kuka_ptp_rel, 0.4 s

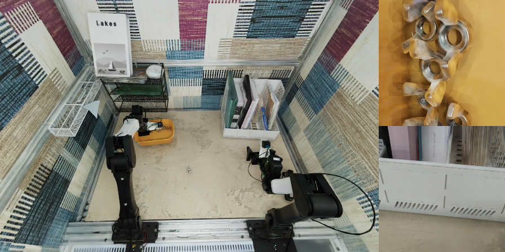R joints -2 86 13 60 -1 -3, 368 -316 98, 97 -2 -26, -1 -100 4, 89. L joints 4 131 105 -37 8 87, 551 317 40, 45 -11 -89, -89 -12 -43, 23. Camera -104 64 904, 62 -1 -79, -2 -100 0

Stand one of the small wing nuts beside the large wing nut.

L: PTP_REL {A1 0.01, A2 -0.17, A3 -0.39, A4 0.52, A5 -0.01, A6 0.01}
L: GRIP(23.9)
